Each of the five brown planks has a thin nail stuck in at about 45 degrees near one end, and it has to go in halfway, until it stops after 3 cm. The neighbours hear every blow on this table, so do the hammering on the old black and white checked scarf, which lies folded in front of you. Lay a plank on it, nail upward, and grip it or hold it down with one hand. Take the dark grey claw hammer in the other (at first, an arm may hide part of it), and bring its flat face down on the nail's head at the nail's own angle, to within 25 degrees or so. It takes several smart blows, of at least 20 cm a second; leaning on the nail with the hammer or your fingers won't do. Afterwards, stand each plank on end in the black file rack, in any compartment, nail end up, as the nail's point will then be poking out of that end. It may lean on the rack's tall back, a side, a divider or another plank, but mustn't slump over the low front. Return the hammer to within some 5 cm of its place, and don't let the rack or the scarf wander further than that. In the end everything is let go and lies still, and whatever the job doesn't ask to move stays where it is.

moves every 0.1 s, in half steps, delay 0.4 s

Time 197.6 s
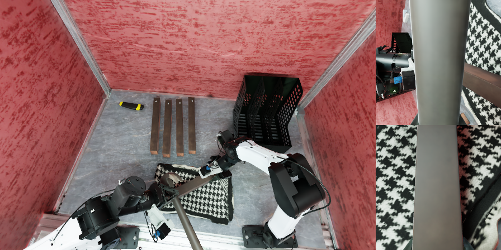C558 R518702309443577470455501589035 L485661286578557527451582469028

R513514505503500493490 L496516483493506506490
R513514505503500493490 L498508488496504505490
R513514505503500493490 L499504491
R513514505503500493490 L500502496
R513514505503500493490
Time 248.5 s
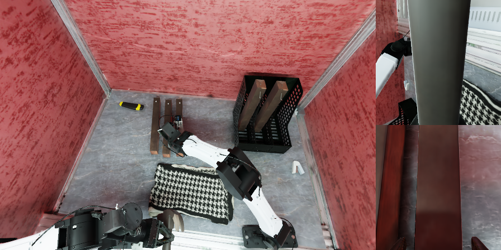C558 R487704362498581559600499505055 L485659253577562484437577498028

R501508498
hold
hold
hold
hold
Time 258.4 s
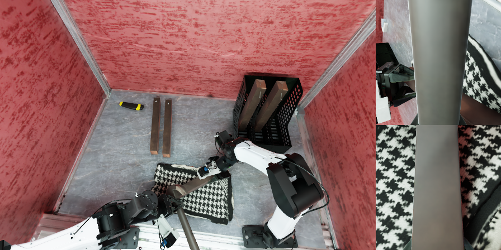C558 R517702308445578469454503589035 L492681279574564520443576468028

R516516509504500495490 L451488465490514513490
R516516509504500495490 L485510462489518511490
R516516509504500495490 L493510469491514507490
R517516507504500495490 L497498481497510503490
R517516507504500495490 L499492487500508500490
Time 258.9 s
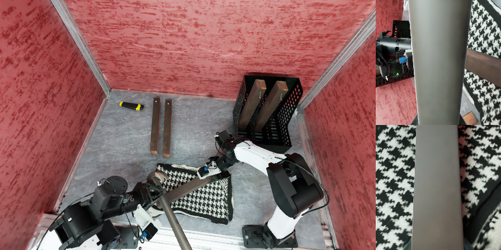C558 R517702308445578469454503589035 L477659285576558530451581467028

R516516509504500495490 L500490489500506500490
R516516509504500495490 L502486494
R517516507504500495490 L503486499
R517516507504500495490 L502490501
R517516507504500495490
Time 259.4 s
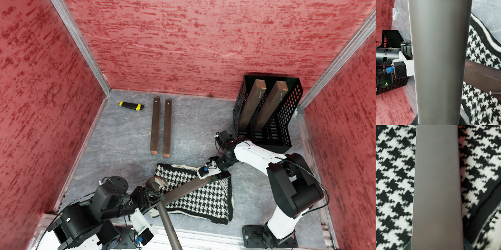C558 R517702308445578469454503589035 L475662281574563523445577466028

R517516507504500495490
R517516507504500495490
R516508509504500495538
R517500507504500495538
R503494499508500486532 L510500474500514500490
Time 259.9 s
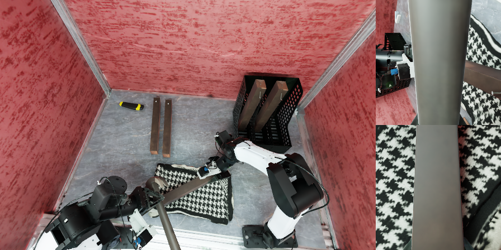C558 R517702308445578469454503589035 L475660281575562522445577468028

R478478485509498482500 L520500445500528500490
R455470473515498474500 L527498422500538500490
R440458472521500470500 L527498416500542500490
R438458473523504464500 L524496419500540500490
R441460481524508462500 L524496424501538498490
R447466483525510460500 L526496424501536498490
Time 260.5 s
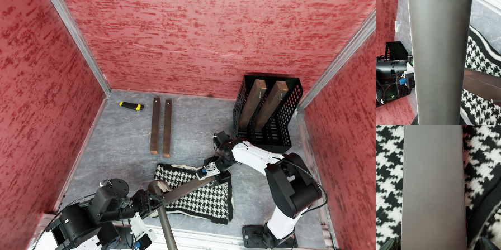C558 R518706309455585473454504589071 L478660275577562515442577473028

R453478477522512457500 L528496425501536498490
R465494475517512457500 L524492456501520498490
R476504475513512458500 L518488488501506496490
R490502481509510467500 L511486509503496493490
R497494486506508474500 L509484515503492493490
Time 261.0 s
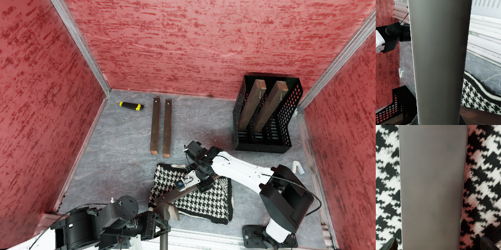C558 R503701303478597489451499587071 L483661256577563488436576493028

R506488490502506486500 L508488512503492493490
R508486490497504490500 L508490512502494494490
R508486490495502496500 L506490511502494494490
R504486489494502498500 L505494509
R503486488494500500500 L502496505
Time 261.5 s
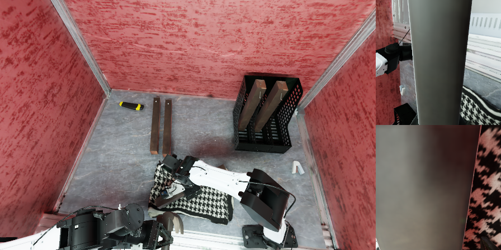C558 R496704300499600500453499588071 L485661251574564481434575498028

R501486487491498501500
R500488489493498501500
R497492490493498501500
R499494493
R498496495
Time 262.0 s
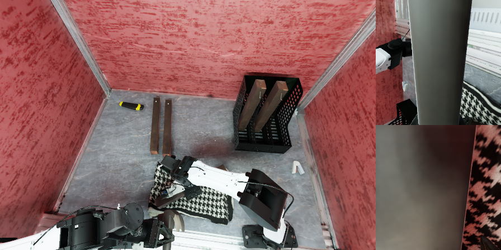C558 R497704300503600502456500590071 L486660253576563483436577497028

hold
hold
hold
hold
hold
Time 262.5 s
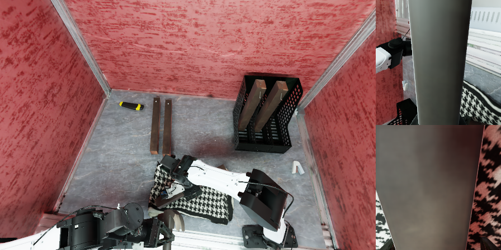C558 R497702299503600499456503590071 L486660253576563484436577497028

R499500502502500501460
R499500502502500501460
R499500502502500501460
R499500504502500501466
R499500504502500501466
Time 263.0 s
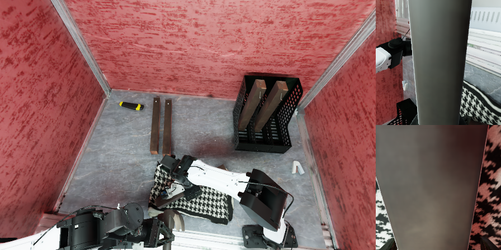C558 R497702299503600498455503589062 L486660253576563484436577497028

R499500504502500501466
R499450504507508509490
R499402504512516518490
R498354506518524525490
R499318504522530531490
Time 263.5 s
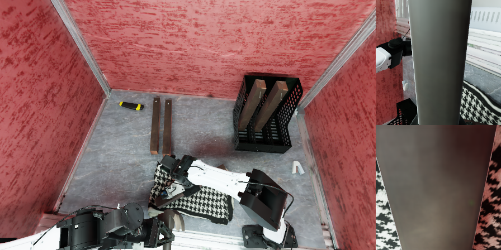C558 R497702299503600498455503589035 L486660253576563484436577497028

R513320510523536533490
R532340511525538534490
R573376517525544534490
R600400525526548538490
R619418537530554542490
R615418546535554547490
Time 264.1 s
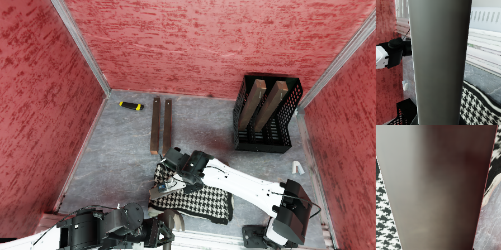C558 R496679300487599509467487593035 L486660253576563484436577497028

R601414549539552552490
R595410553542550556490
R592410556542550556490
R590410556543548558490
R588410555543544558490
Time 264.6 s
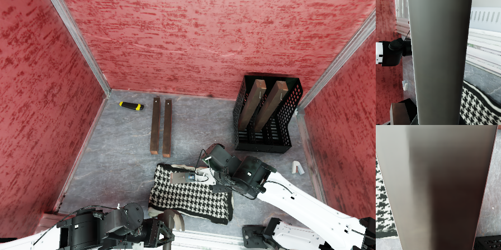C558 R520663302473592528499471596035 L486660253576563484436577497028

R586410554546542557490
R582410553550538557490
R579410551553534556490
R577412550556530553490
R576408552560528550490
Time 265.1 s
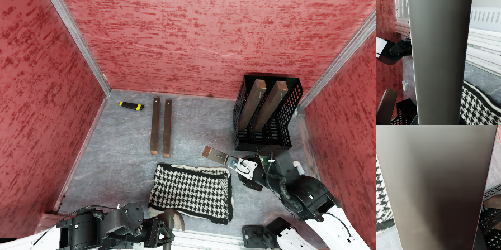C558 R546653309467576556543459581035 L486660253576563484436577497028

R574406551562526549490
R577402550566526546490
R580398547567528542490
R583392546569528538490
R588388544568530536490
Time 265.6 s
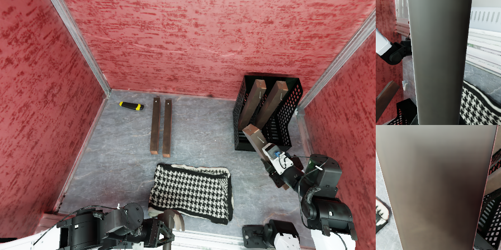C558 R570649315474555579580466550035 L486660253576563484436577497028

R593386542566532533490
R598386540565536531490
R604390537563538530490
R570396524554528515490
R539398509547518502490
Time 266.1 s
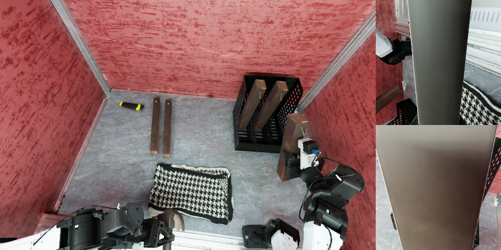C558 R590645321490529595598485515035 L486660253576563484436577497028

R513398501541508489490
R504410500536504484490
R501422496530502484490
R501428496528502483490
R500434496526502484490
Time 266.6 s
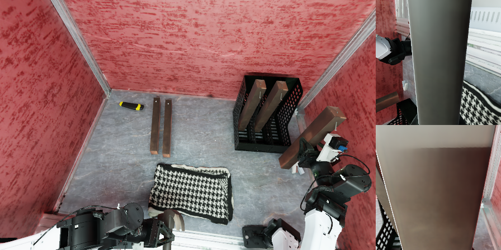C558 R605642327505515599600507494035 L486660253576563484436577497028

R501442496521502485490
R501454498516502487490
R503468499513500490490
R502476501507500492490
R500484500507500494490
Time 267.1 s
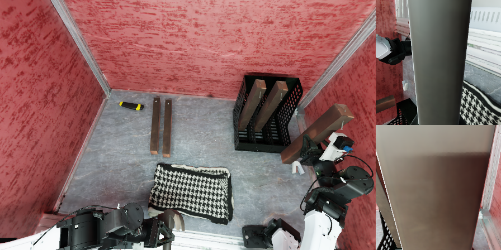C558 R605637327506507600600506494035 L486660253576563484436577497028

R499492502
hold
hold
R499504502
R499504502
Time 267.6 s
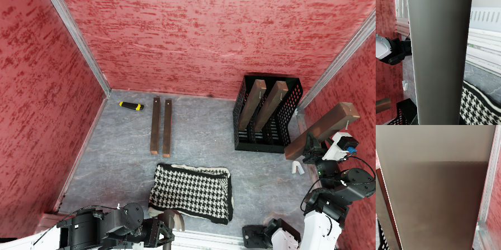C558 R606632327507500600600501493035 L486660253576563484436577497028

R499504502
R499504502
R500504500
R500504500
hold
R500504500
R504502538
R507502574496500500490
R508492604
R518476611502506494490
R522466601508510490490
R522454600516510487490
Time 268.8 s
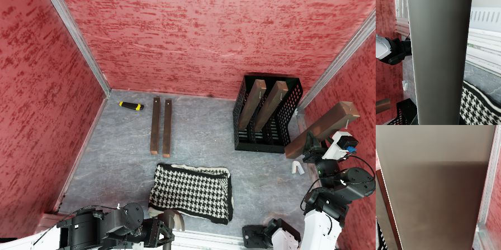C558 R605633330506501600600502494035 L486660253576563484436577497028

R520476594517508485490
R517502591516508487490
R516522584515506489490
R514524583515506489490
R511524563518504488490
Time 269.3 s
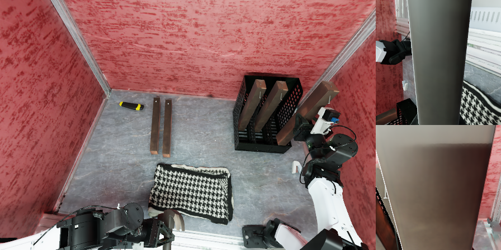C558 R607639353504510599600505496035 L486660253576563484436577497028

R510520545522504487490
R506522522522504487490
R503532508522504489490
R499532497516502491490
R497526497514500493490
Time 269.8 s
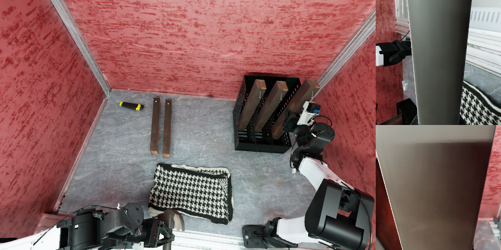C558 R609655368505513599600505494035 L486660253576563484436577497028

R497512497514500493490
R495518496511500494490
R496516494507502494490
R496514494
R496514494
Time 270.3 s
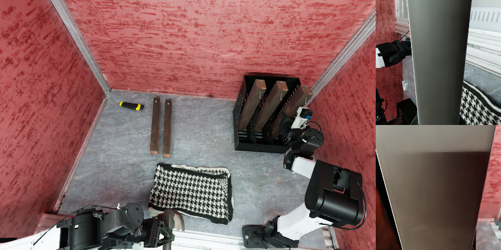C558 R610664371507507600600503493035 L486660253576563484436577497028

R496514494
R498514495
R498514495
R497514497
R499514497
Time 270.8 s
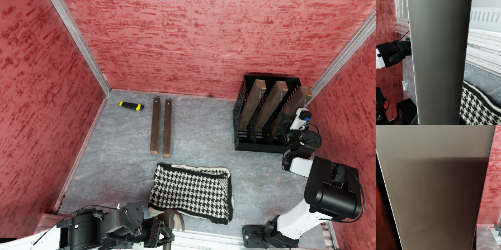C558 R610664371507502600600501493035 L486660253576563484436577497028

R501514498
R503514499
R503514499
R503514499
R502512501
